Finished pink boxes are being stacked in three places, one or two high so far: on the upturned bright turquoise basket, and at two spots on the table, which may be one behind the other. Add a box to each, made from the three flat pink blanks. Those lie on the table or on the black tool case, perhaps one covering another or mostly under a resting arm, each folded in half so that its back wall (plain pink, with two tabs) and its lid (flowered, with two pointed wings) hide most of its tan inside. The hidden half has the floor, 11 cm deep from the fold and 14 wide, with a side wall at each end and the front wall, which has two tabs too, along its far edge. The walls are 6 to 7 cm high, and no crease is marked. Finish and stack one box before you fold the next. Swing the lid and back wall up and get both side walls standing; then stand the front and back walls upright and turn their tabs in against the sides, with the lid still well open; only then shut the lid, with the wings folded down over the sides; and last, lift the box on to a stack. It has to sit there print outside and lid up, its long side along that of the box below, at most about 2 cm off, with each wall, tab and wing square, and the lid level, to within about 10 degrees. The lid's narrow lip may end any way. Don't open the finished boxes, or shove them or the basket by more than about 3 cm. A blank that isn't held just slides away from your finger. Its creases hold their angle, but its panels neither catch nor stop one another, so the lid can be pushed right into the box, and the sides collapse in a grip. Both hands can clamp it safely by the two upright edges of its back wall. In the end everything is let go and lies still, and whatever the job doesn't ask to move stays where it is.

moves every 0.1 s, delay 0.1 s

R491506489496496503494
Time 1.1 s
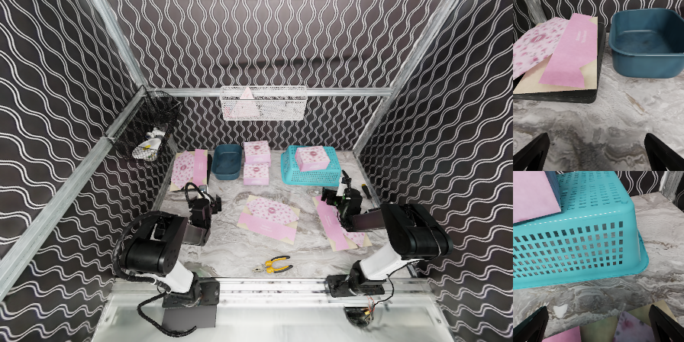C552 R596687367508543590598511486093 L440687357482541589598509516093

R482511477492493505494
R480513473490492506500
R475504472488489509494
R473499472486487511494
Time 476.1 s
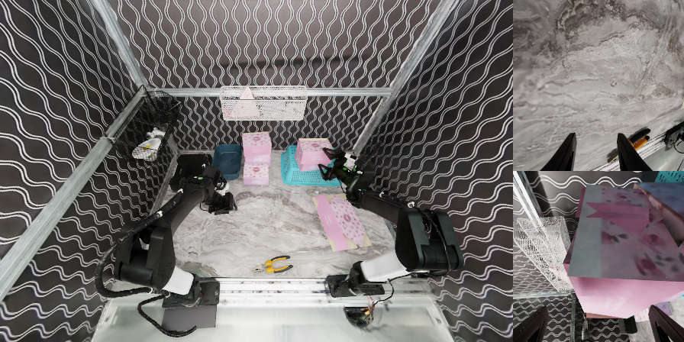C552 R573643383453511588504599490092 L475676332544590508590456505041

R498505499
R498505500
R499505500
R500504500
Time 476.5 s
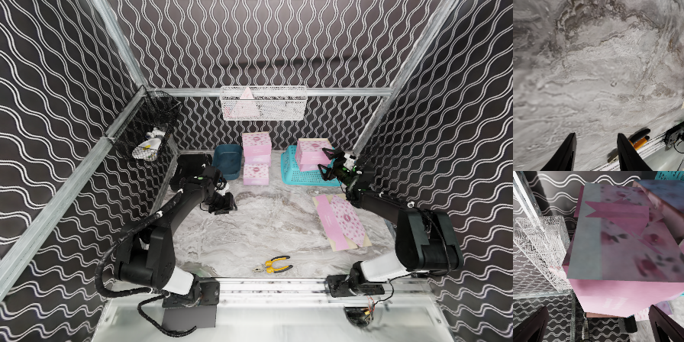C552 R573643383453512588504599489092 L475676332544590508590456505041

R500504500
R500504500
R500504500
R500504500
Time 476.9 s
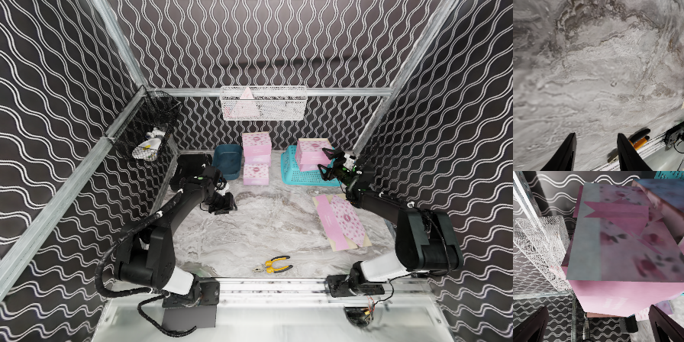C552 R573643383453512588503599489092 L475676332544590508590456505041

R500504500
R500504500
R500504500
R500504500
R500504500
R500503500
R500502500
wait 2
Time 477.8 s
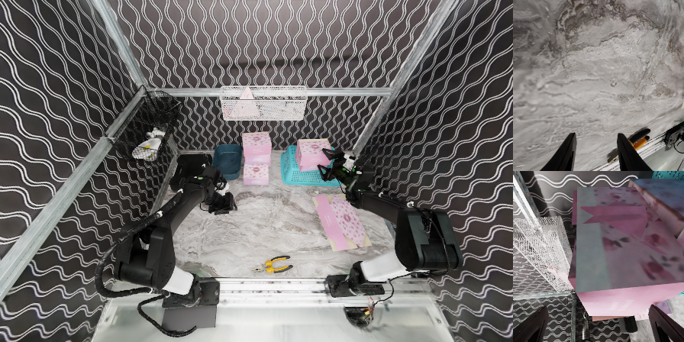C552 R573644383453512588503599488092 L475676332544590508590456505041

hold
R501500501
R502500502
R502500504
R503498504
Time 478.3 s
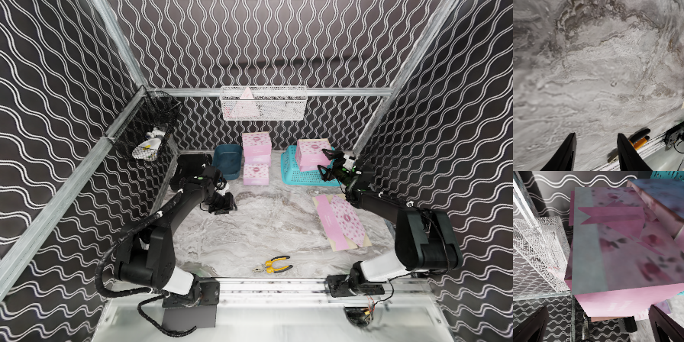C552 R573645383453513587503599487092 L475676332544590508590456505041

R503496505
R504493506
R504491507
R504490507
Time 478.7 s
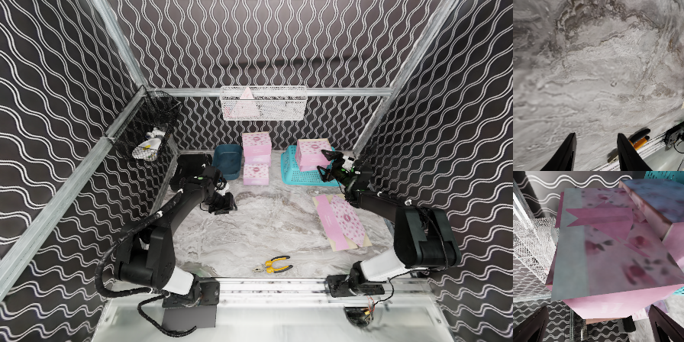C552 R573647384453514587503599485092 L475676332544590508590456505041

R504487507503500500500
R503486506503500500500
R503486505503500500500
R503487504503500500500
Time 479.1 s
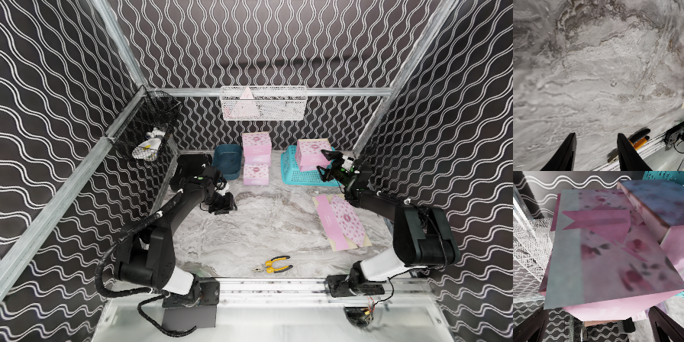C552 R573647385453515587503599485092 L475676332544590508590456505041

R503488504
R503489504
R502493502
R500497500
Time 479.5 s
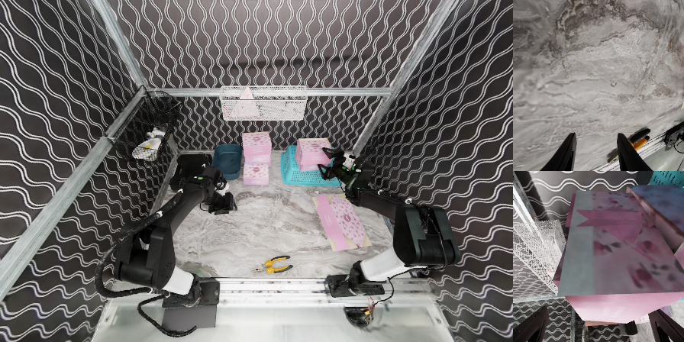C552 R574645386454513588503599487092 L475676332544590508590456505041

hold
hold
L510494509503498497495
R500501500 L520487519506496494495
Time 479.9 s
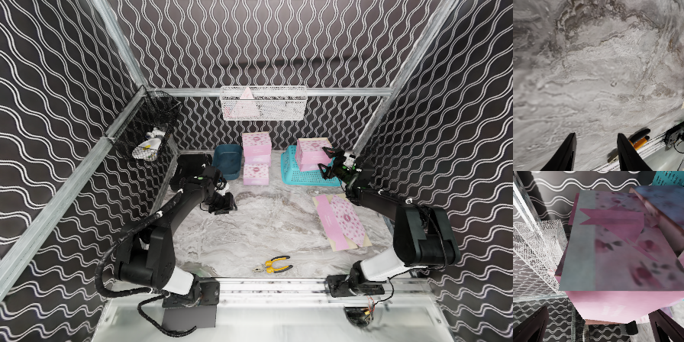C552 R574644386453512588503599488092 L475676332544590508590456505040

R500502500 L528481529509494491500
L528480529510495491500
R500502500 L530478533511494490495
R500503500 L531478534510494489495
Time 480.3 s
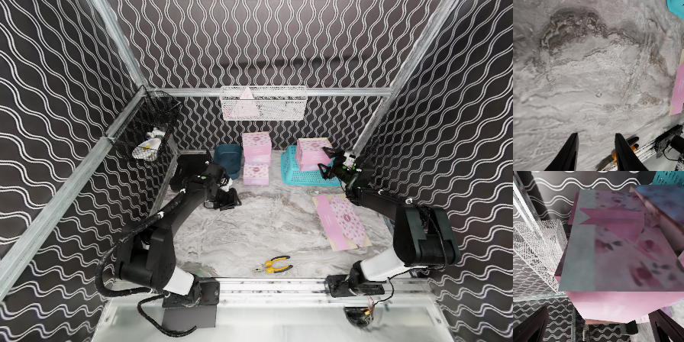C552 R574644386453512587503599488092 L481672338549586517586450505035

R500504500 L535476538511493488500
R500504500 L529479534510494490500
R500504500 L530478534511494489495
R500503500 L531476536511494489495
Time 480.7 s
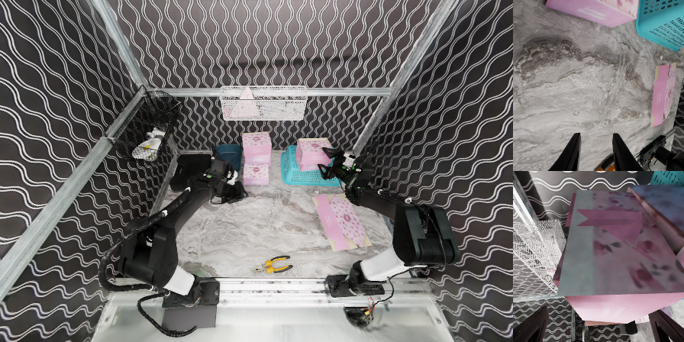C552 R574645386453513587503599487092 L489668345554580525582443506031

R500503500 L535473540513493488500
R500503499 L530476535511494490500
R500504499 L529475535512494489495
R500504499 L528474538513493490495
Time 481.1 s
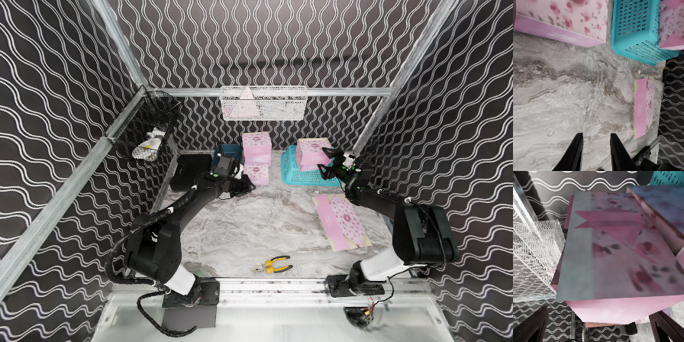C552 R574645386453513587503599487092 L498663353560573534576435505027

R500505499 L532471542514492489500
R500506498 L528474536513493491500
R500506498 L528472537513493490495
R500507498 L527470538514492489495
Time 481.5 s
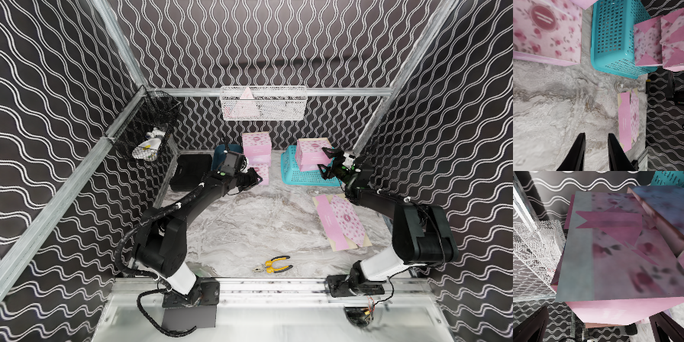C552 R574645386453512587503599488092 L506658360563565542570429503022

R500508498 L531467542515492488500
R500508498 L527471536514493490500
R500509497 L528469536514493490495
R500509497 L528467537515492489495
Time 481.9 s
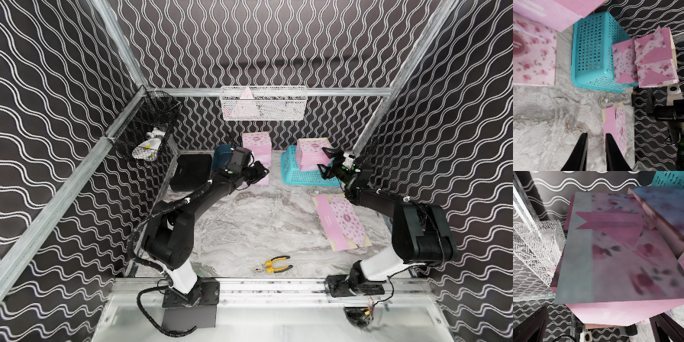C552 R574645387453512588503599488092 L514653369566555551564423500018

R500509497 L531465540516491488500
R500509498 L525470532514493490500
R500509497 L525470532514493489500
R500509497 L527468534514492488500
